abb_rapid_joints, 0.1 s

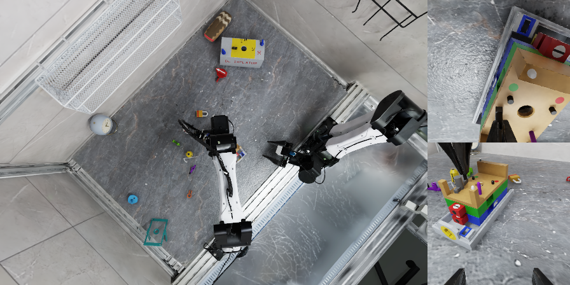R joints 90 74 7 24 61 39, 145 -90 72, 87 37 -32, 39 -92 0, 60. L joints -41 118 101 -74 1 -57, 293 44 101, -3 0 -100, 28 -96 -1, 4. Camera 289 91 928, 5 -5 -100, -73 -68 0
T_ROB_R: MoveAbsJ [90.4,73.6,7.0,24.1,60.8,38.7], vmax, fine, tool0;
T_ROB_R: g_MoveTo 59.9;
T_ROB_L: MoveAbsJ [-40.8,117.7,100.7,-73.7,0.8,-57.4], vmax, fine, tool0;
T_ROB_L: g_MoveTo 4.2;

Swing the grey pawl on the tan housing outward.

T_ROB_R: g_MoveTo 59.6;
T_ROB_L: g_MoveTo 28.2;
